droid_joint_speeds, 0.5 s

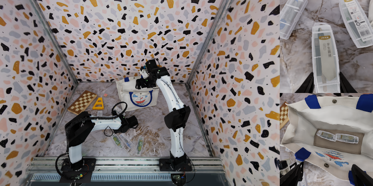R joints 21 120 136 -76 -14 3, 438 -91 277, 37 40 -84, 41 -88 -23, 88. L joints -57 110 66 -48 -38 -90, 260 91 36, 50 36 -79, 54 -84 -4, 41. Camera -148 -63 884, 65 -1 -76, 0 -100 2

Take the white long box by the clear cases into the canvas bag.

[0.05, -0.24, -0.33, -0.26, 0.01, 1.34, 0.03, -0.01, -0.67, -0.08, 0.42, 0.72, 1.94, 0.63]
